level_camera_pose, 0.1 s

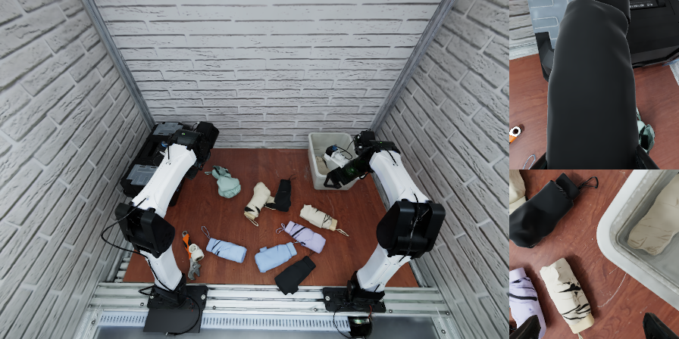R 312 672 479, -32 92 23, 81 14 56, 83. L -262 592 486, -52 78 36, 34 -20 92, 53. Camera 861, -1 78 62, 100 1 0
R578668370468592523581514556083 L435648371448578536534480592053

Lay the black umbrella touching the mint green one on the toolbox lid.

R573675359461589524561505579084 L415647376441576526523485596012
